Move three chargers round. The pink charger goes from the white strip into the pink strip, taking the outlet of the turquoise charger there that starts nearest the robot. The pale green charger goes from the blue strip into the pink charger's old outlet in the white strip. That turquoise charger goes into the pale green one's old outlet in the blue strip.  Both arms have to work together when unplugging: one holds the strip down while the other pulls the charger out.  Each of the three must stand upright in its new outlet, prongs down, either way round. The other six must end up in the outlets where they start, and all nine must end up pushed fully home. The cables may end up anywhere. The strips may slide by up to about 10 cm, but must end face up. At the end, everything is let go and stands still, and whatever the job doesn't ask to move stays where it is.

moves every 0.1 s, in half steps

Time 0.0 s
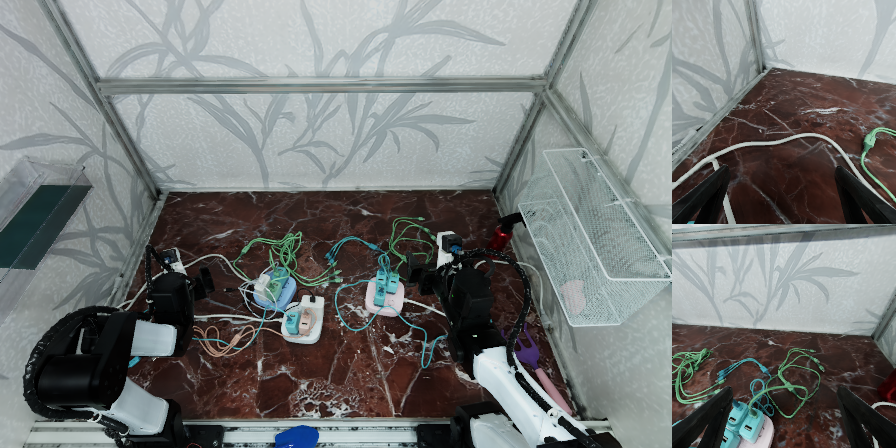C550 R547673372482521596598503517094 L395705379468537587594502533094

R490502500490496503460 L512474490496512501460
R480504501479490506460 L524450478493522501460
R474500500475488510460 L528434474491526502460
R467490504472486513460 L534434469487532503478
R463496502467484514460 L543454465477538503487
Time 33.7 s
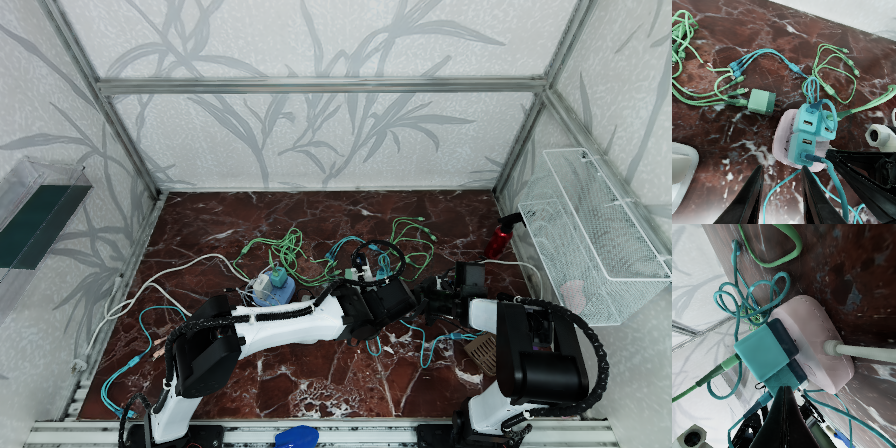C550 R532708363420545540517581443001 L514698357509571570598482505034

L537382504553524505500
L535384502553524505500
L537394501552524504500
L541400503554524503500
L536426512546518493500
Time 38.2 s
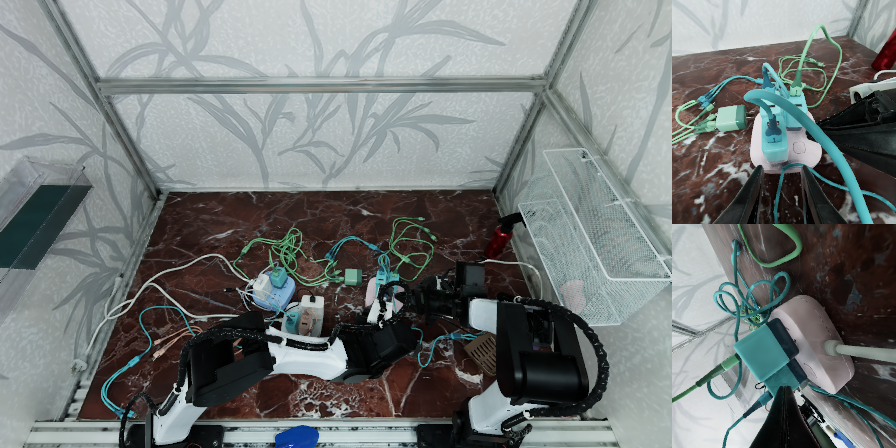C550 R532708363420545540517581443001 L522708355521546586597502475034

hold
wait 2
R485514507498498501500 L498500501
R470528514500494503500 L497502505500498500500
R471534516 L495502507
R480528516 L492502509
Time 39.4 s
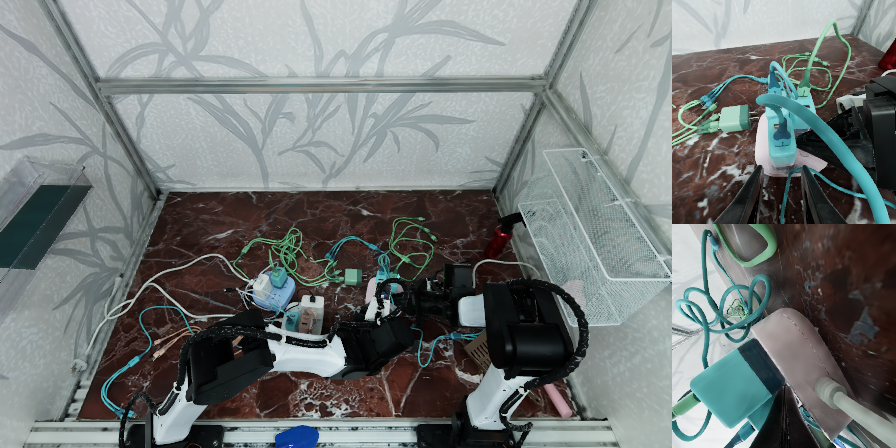C550 R528715365418544536517580443001 L520709357520547586597502476034

R514558479476512486500 L507506531
R515566475472512484500 L511504527
R517574470468514482500 L515504521
R519578466465516482500 L517506517
R519584464464516481500 L515508516
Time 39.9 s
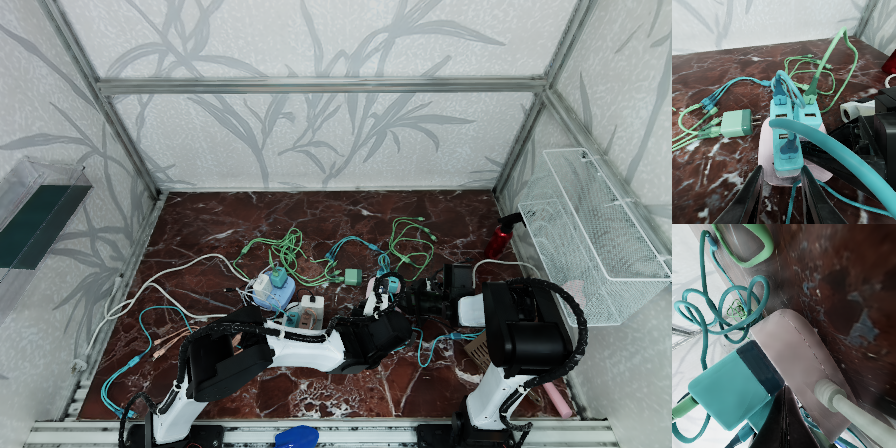C550 R528715366418544536517580442001 L520708359520547586597502477034

R521590462460516479500 L513510516
R523594458458518477500 L513510516
R526600456454518475500 L511512517
R526606453453520474500 L512512518
R528604452454520473500 L509512514
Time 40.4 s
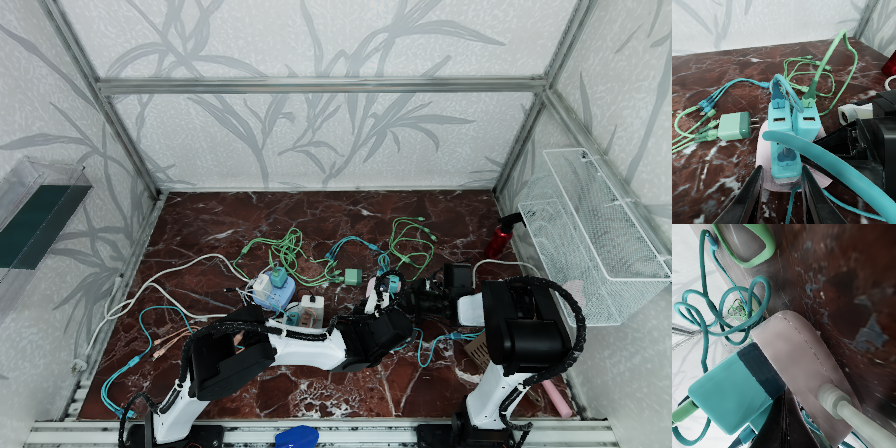C550 R527715366417543536516580442001 L520708360520547586597501477034

R528604452454520473500 L508510509
R529604450454520473500 L508508506
R529604450454520473500 L508508506
R529604450454520473500 L505508506
R529604450454518473500 L504506505
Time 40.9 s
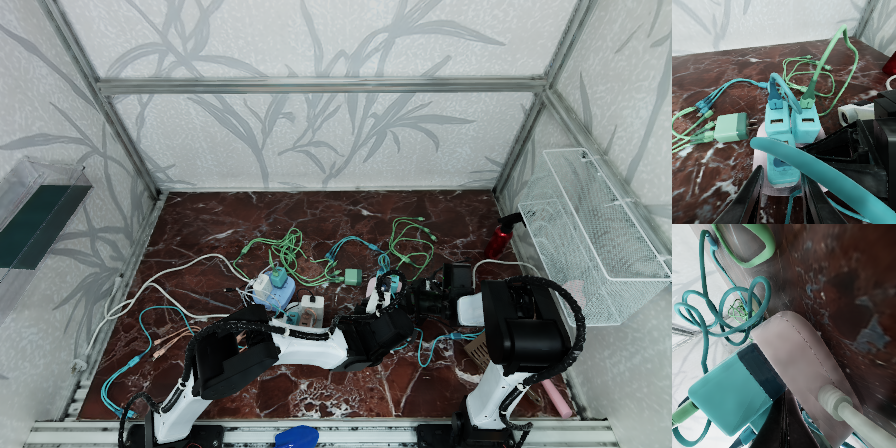C550 R527715366417543536516580442001 L521709361520547586597502477034

R529604450454518473500
R529604450454518473500
R529604450454518473500
R529604450454518473500
R529604450454518473500
R529604450454518473500 L500500500500500500467
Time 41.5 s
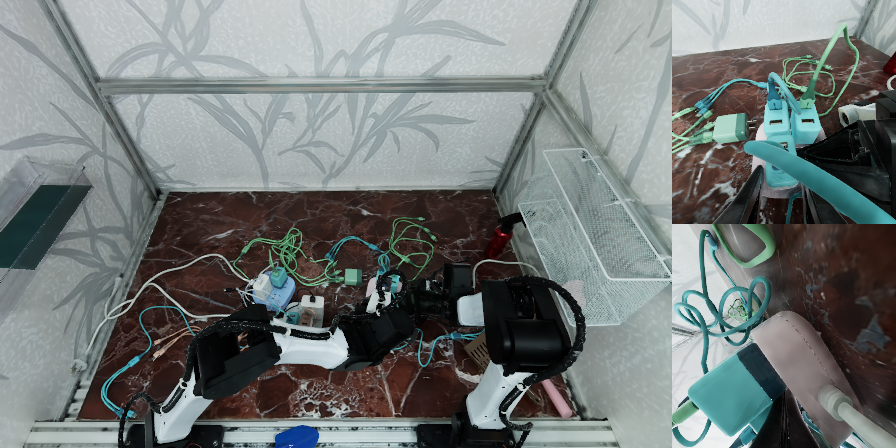C550 R527715366417543536516580442001 L521710361520547586597502477030

R529604450454518473500 L500500500500500500467
R529604450454518473500 L503478500503498495475
R529604450454518473500 L507458502505498491475
R529604450454518473500 L508436504507496487475
R529604450454518473500 L512416506512494483490
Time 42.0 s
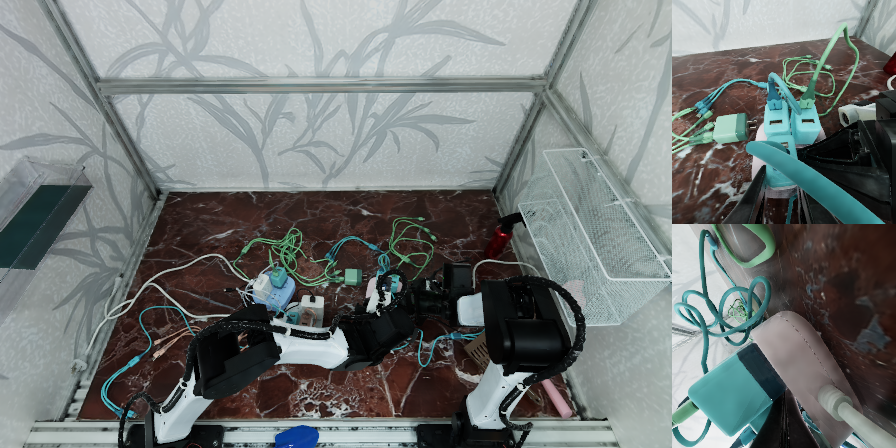C550 R527715366417543536516580442001 L521709361520547586597502477026

R529604450454518473500 L515394506514494479490
R529604450454518473500 L516374507517492473490
R529604450454520473500 L512374506514494479490
R529604450454520473500 L507372502512494483490
R529604450454520473500 L500372500507496487490
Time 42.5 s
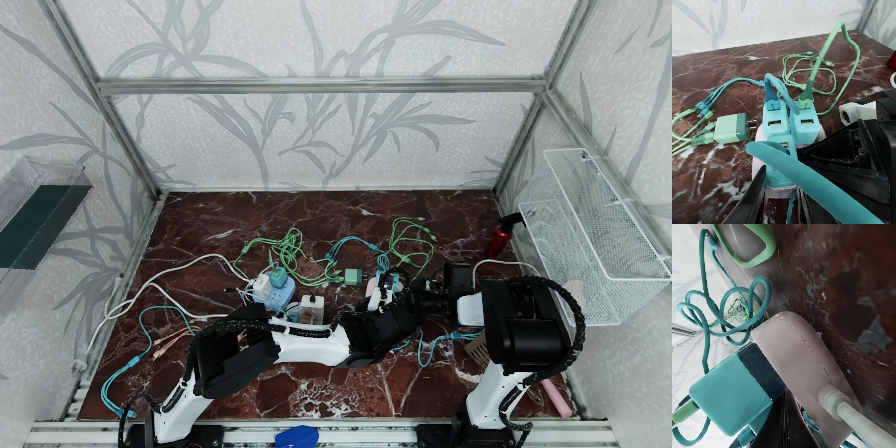C550 R527715366417542536516580442001 L521709362518550585597505476026

R529604450453520471500 L495370497505496491490
R529604450455520470500 L493370495506498492490
R533606452455520470500 L496372498510496487490
R535604454455520470500 L499386498511496486490
R535604451455520470500 L493428498508496491490
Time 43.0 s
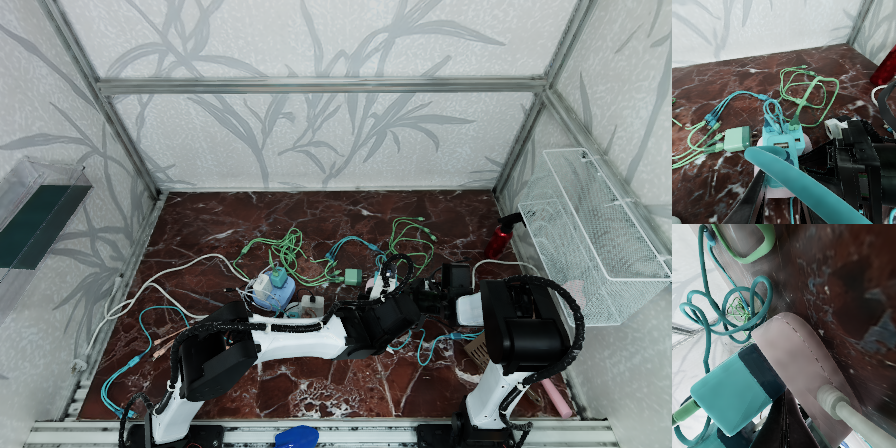C550 R527715366417542535516580442001 L523697361521549584597502475026

R535604454456520471500 L489458496506494498490
R533604452456520471500 L486468496506494501490
R533604452455520470500 L487468497506496498490
R533604452455520470500 L493468498505496496490
R535604454456520471500 L496478498
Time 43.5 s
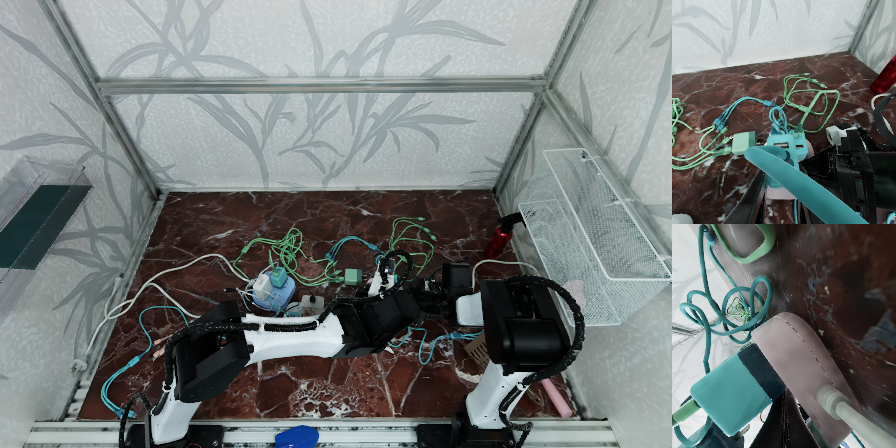C550 R527715366417542535516580442001 L521692362519547586597502477026

R533604452456520471500 L499496496
R533604452455520470500 L500508497
R533604452455520470500 L500510497
R535604451455520470500 L502510499
R535604454456520471500 L502510499
R533604452456520471500 L500508500
R535604451455520470500 L500508500
R533604452455520470500 L500508500
R536604453455520470500 L500508500
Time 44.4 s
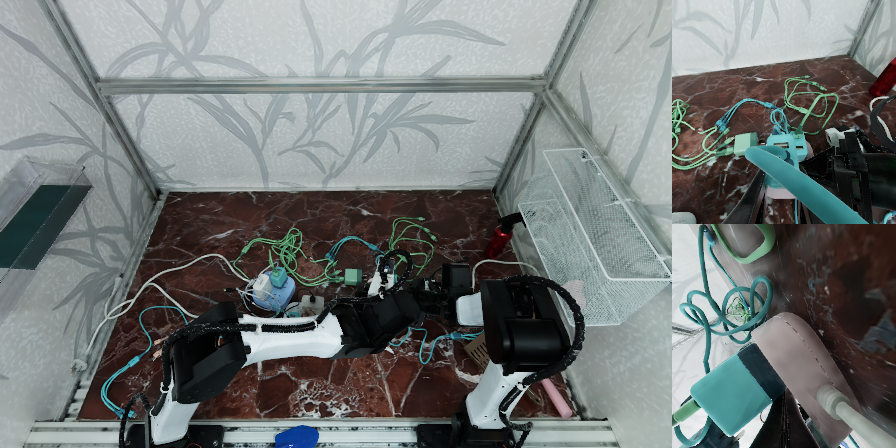C550 R527715366417542535516580442001 L521691361519546587598502478026

R535604451455520470500 L500508500
R533604452455520470500 L500508500
R533604452456520471500 L502508499
R533604452456520471500 L502508499
R533604452455520470500 L500508500
R535604451455520470500 L500508500
R535604451455520470500 L500508500
R533604452455520470500 L500506500
R525576464467516478500 L471480493
R517548476477510485500 L445454486
R508520488488506492500 L430416480500504500490
R500494500499500498500 L435370478502506493490
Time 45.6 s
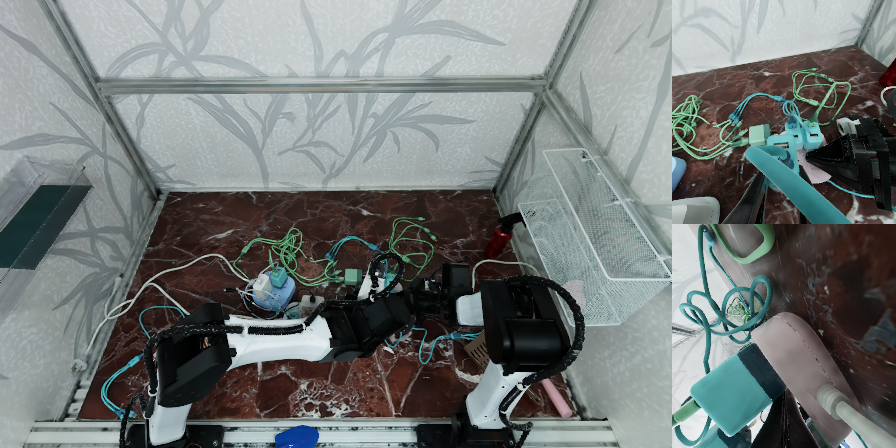C550 R527715366417542535516580442001 L514689358518548586597505477026

R516474492 L442372486504512489490
R534450485 L434406492501514494490
R548428479 L426450498500518503490
R537444482 L450478502498514507490
R525446474 L450484505498518504490
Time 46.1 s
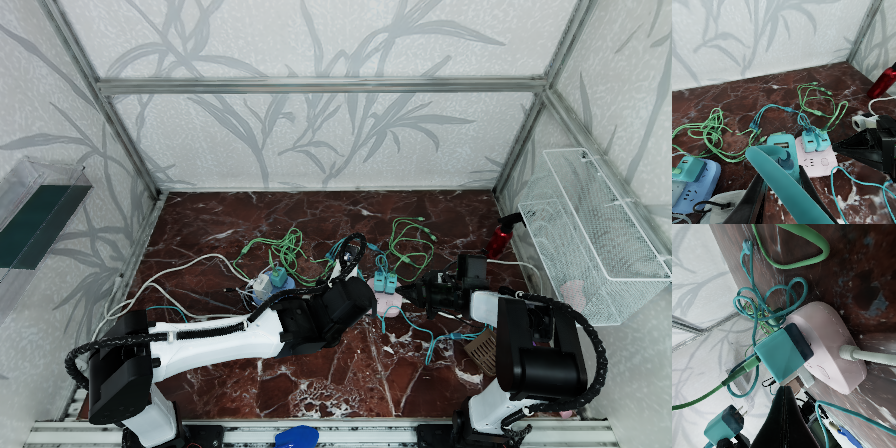C550 R533705366418543538516581443001 L501675357524547585596502472026

R515446465493494501500 L447480505500522500490
R522428467496494501500 L431480507502522496490
R510412474502494499500 L431466510504524492490
R494410474502492499500 L442460511506526488490
R483414473497492500500 L445462509507528489490
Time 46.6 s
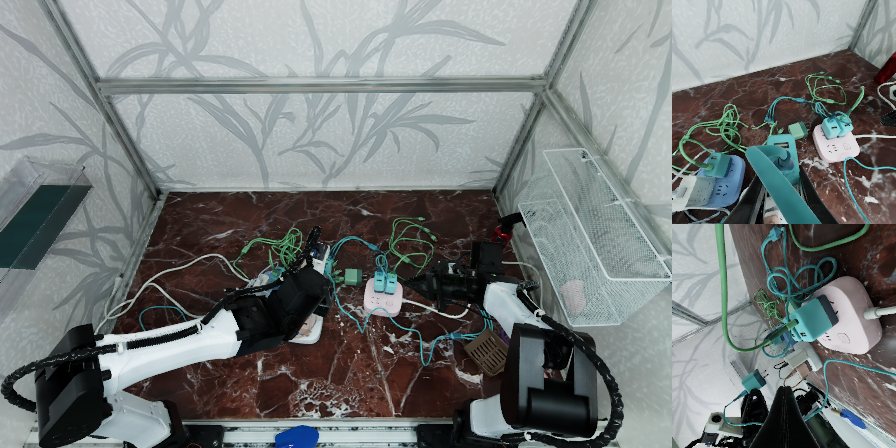C550 R535689363417543537518582445001 L485676359529551581593503464026

R485442476496494501500 L471466506507524489490
R466454471502490499500 L468468505508526491490
R447460466507484496500 L461468506508528491490
R438454468513482494500 L444470507508526491490
R433466472516482492500 L441472510508528491490
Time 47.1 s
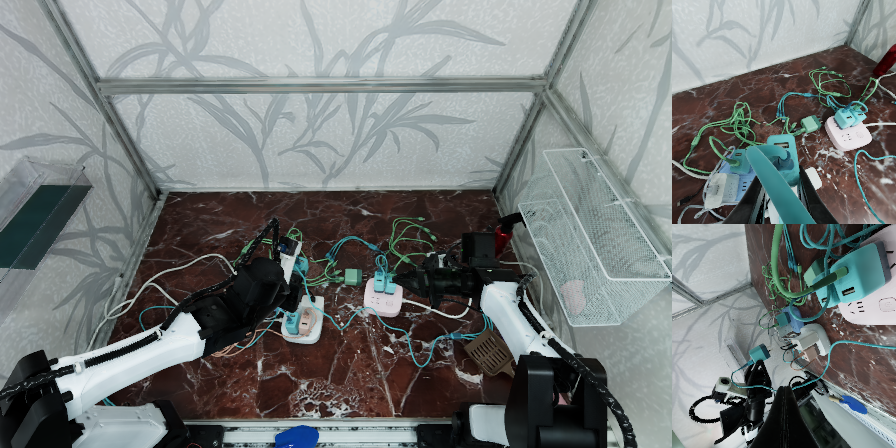C550 R526679358414541529524585453001 L471676361537552577590502456026

R431482476520484489500 L445480509510532490490
R438494484521486488500 L457490507508532491490
R437502487525488487500 L474512509509530492490
R436508488525488487500 L495524509511530491490
R440510490525490487500 L504526512514526491490
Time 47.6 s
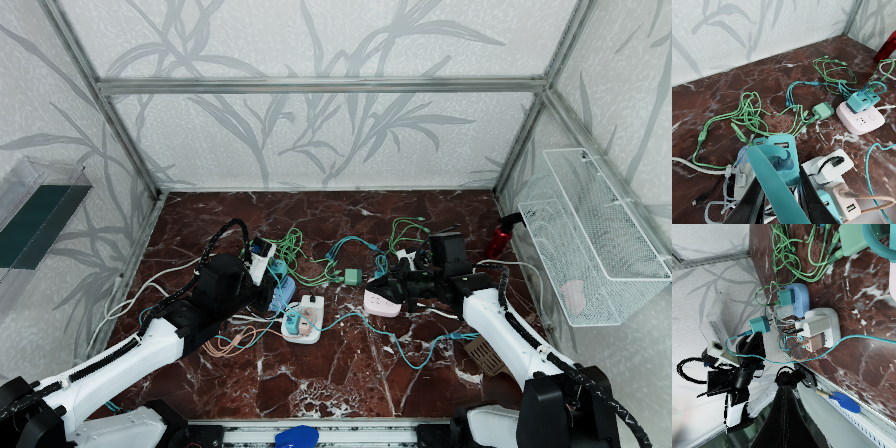C550 R510677351411542519535588469001 L458685363543555572586499449026

R438508491528490487500 L510534512515520490490
R438510494530490489500 L519536513518516490490
R438512494530490489500 L520530512520514489490
R448534499528492490500 L520500515521510488490
R454562504525494490500 L518466519523508487490
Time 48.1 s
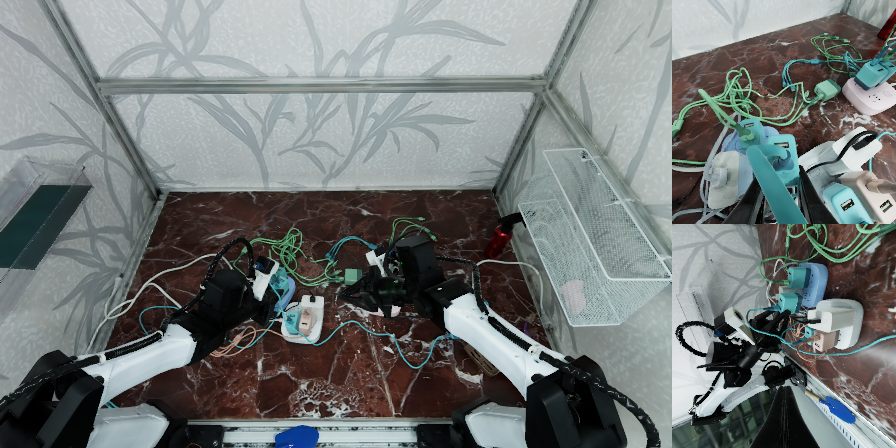C550 R496679346411543513542590487001 L458699363547556568583498444026

R458580506524496491500 L516450520523508487490
R469586510522498492500 L514456514520508489490
R477582516523502497500 L512464511516506492490
R484574521523504499500 L510468510515506493490
R488552520521504501500 L509472508511506494490
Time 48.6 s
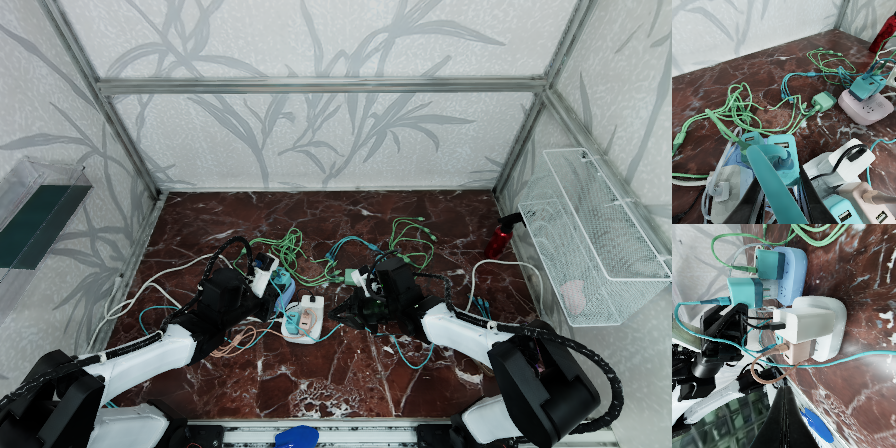C550 R490697344412547509547588492001 L460696364550550571582499443026

R483538524521504501500 L507480505507504496490
R481526524520504502500 L503486503
R481532521517504502500 L501490502
R485532517513506500500 L501492502
R489528514512508498500 L500494500
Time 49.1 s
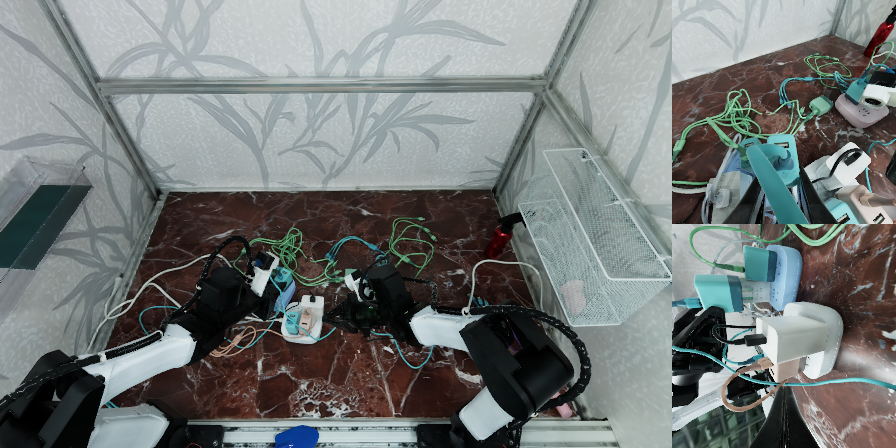C550 R487704345412546510546589497001 L460694365551548571581499441026

R490520516510508500500 L498494501
R493518513510508500500 L498496501
R496522514507508499500
R496522511506508498500
R496522511504508499500
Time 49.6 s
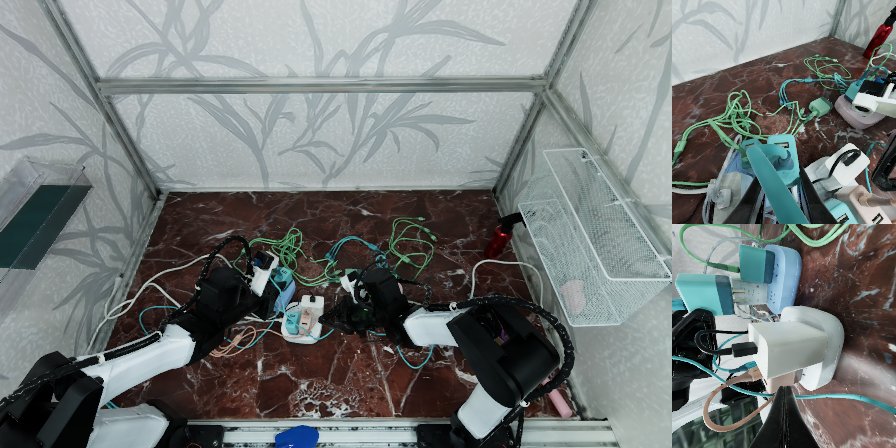C550 R484707346412545511546589500001 L460694365552548571581500441026

R498516510504508499500
R500512510504508499500
R504508507504508499500
R504508507503508497500
R505510506503508497500
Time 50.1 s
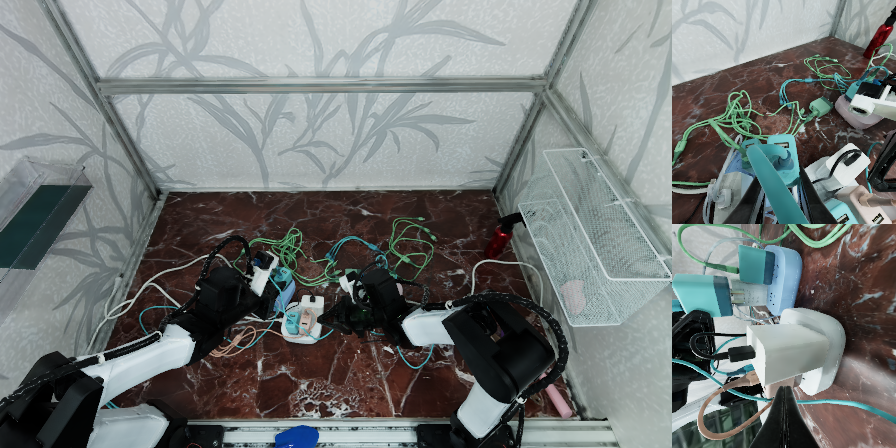C550 R484707346411545512545589500001 L460694365552548571581500442026

R505510506503508497500
R504510505502506499500
R502506506
R501502504
hold
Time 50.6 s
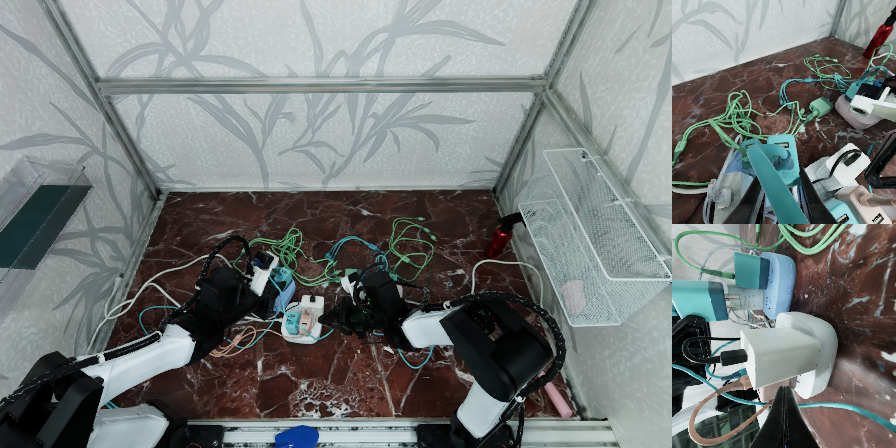C550 R484709347412545515546589500001 L460694365552548571581500442026

hold
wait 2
L497512500
L494526499
L492538499500500503490
L491550495
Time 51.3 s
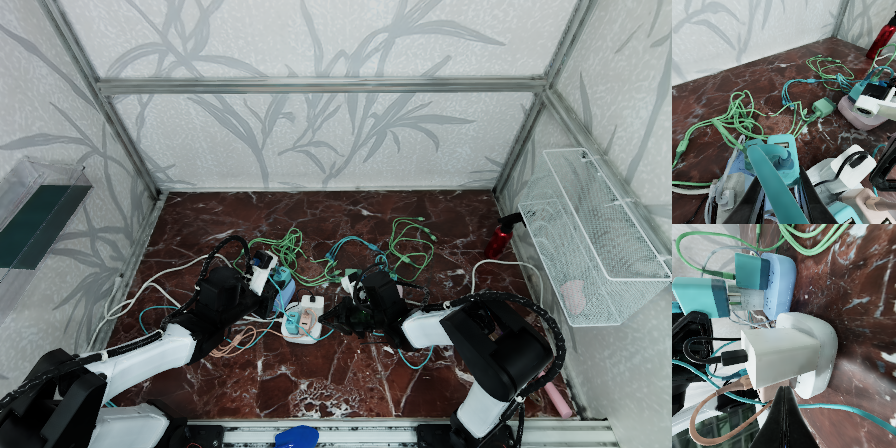C550 R484709347412545515546589500001 L459695366551548572582500442026

L492546491
L490538488501498507490
L487528487504496507490
L486530486503494510490
L483530485504490512490
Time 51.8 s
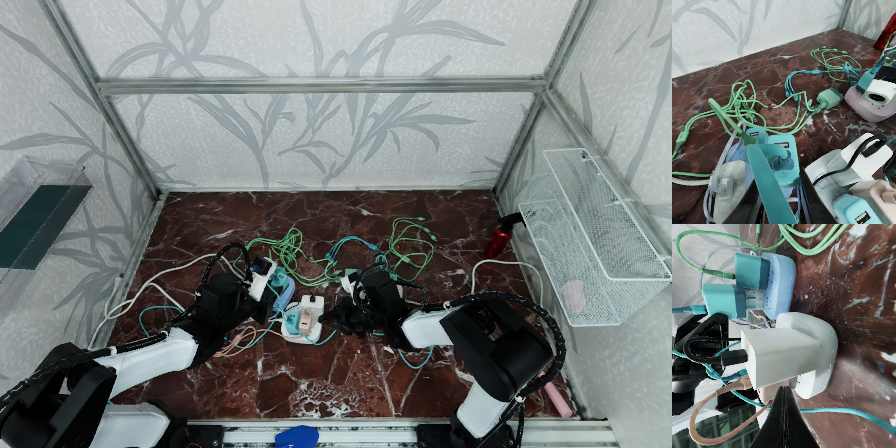C550 R484709347412545515546589500001 L457700365548549573583502444026

L480528488506486513490
L477522491506486513490
L473518496507482515490
L470514498509478514490
L477512498507482512490
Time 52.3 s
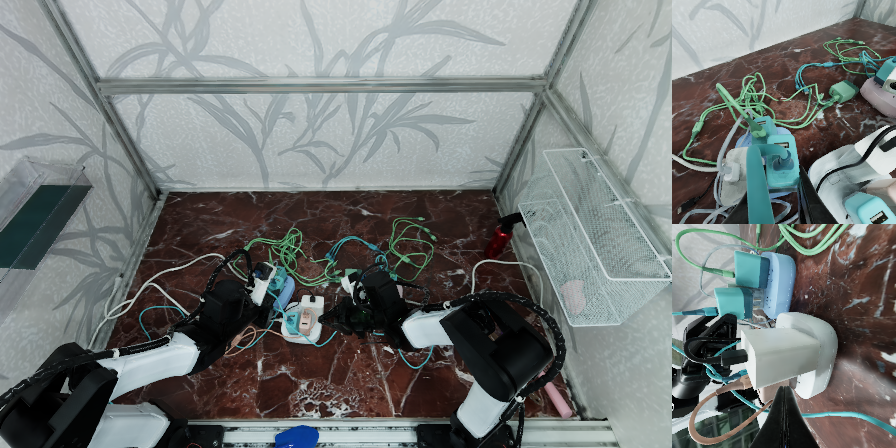C550 R484709347412545515546589500001 L455702364539550577587509451026

L482512497506488508490
L488510494504492505490
L492510494
L495512491
L495512491
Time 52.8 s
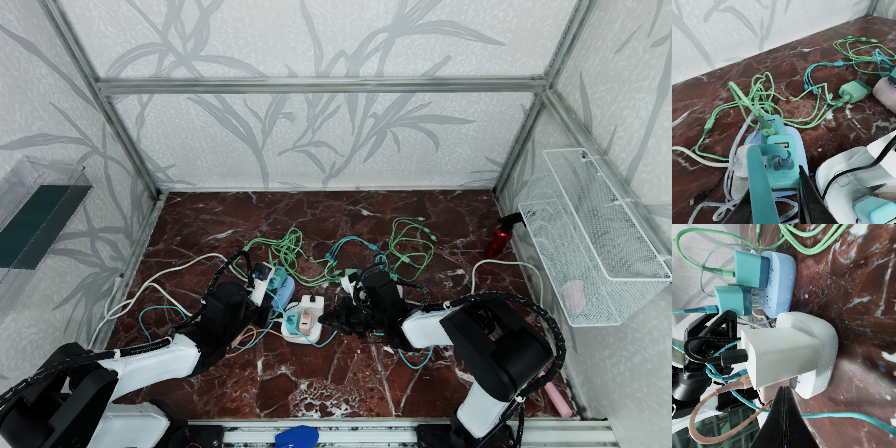C550 R484708347412545515546589500001 L453702364534549580588512455026

L498510491
L498506494
hold
hold
hold
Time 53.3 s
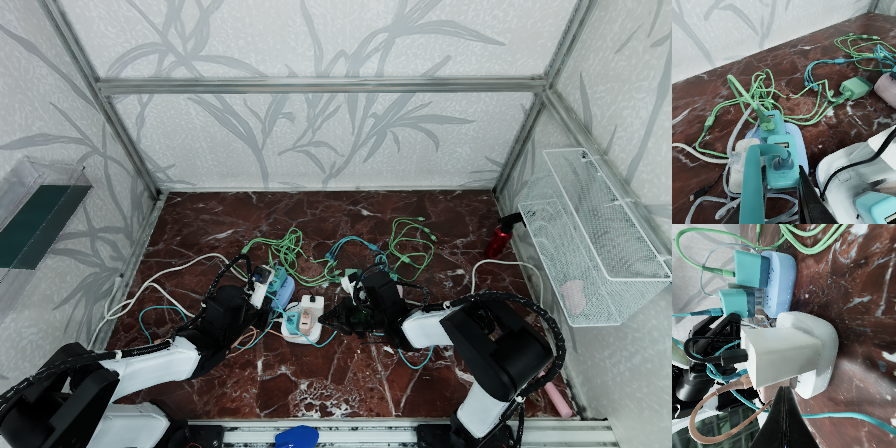C550 R484708347412545515546589500001 L453703364533549580588513455026

hold
L500502503500496500490
L499502506500492500490
L501506507499492498490
L500512510497494500490
L500518513
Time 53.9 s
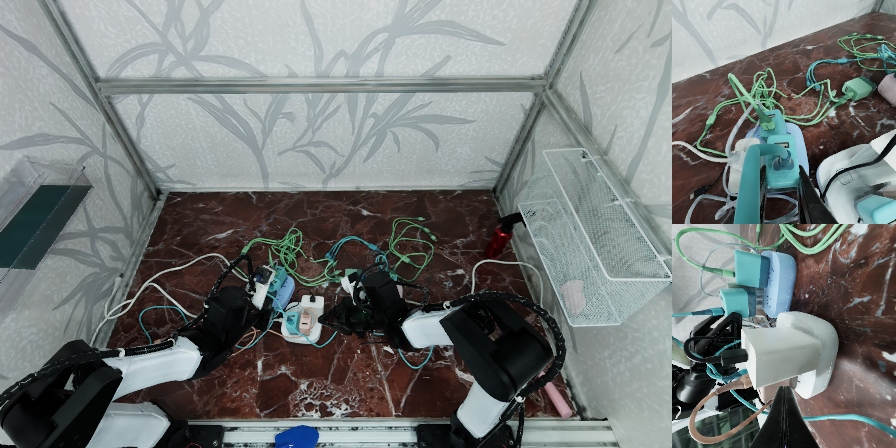C550 R484708347412545515546589500001 L453704364531549581589514457026

L503518513
L503516513499498496490
L501514514499498493490
L500512510498498494490
L499516506496500493490
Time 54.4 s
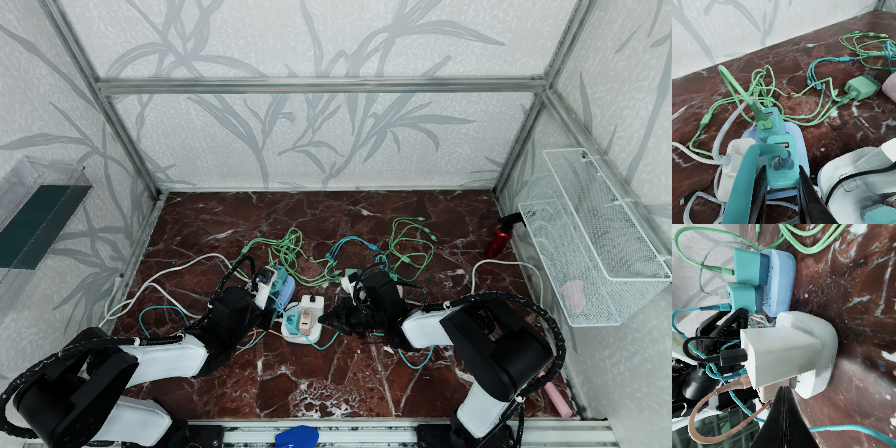C550 R484709347412545515546589500001 L454706365532549581590513457026

L498520507495500491490
L497522505495500491490
L498518504494500492490
L498512501493502495490
L500512500495502497490
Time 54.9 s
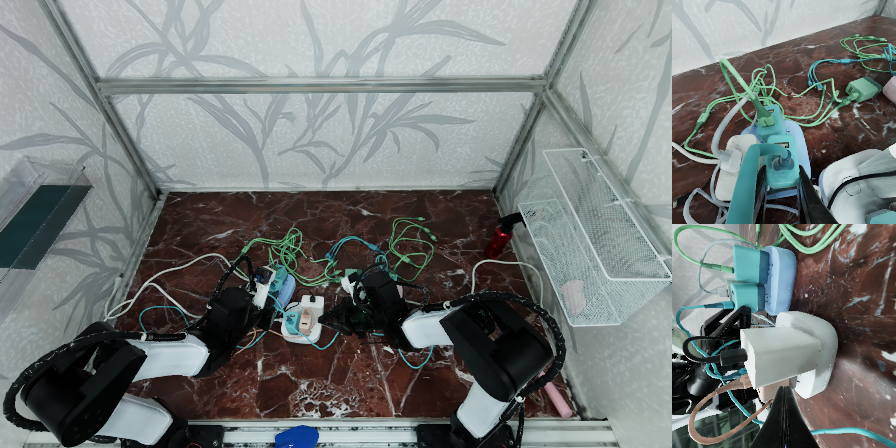C550 R484709347412545515546589500001 L453708366533548581590510458026

L500512500495500497490
L500512500495500497490
L498512501
L497510500
L499510498
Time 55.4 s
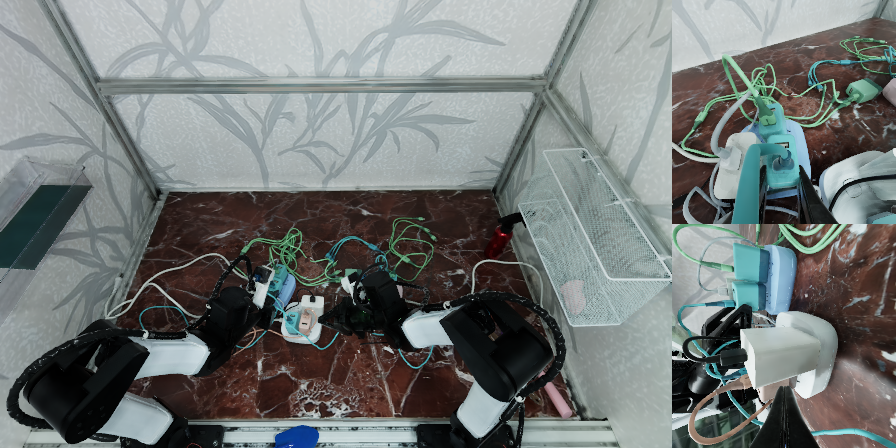C550 R484709347412545515546589500001 L453708366533548581590508458026

L500508497
L500508497
L500506497
L500506497
L500506497
L500506497
L499506498
L499506498
L499506498
L499506498
L500506497
L499504498
L499504498
L500504497
L499504498
L499504498
L499504498
L494524489492502506490
L490544482485502510490
L486564473477502513490
L482582465473502517490
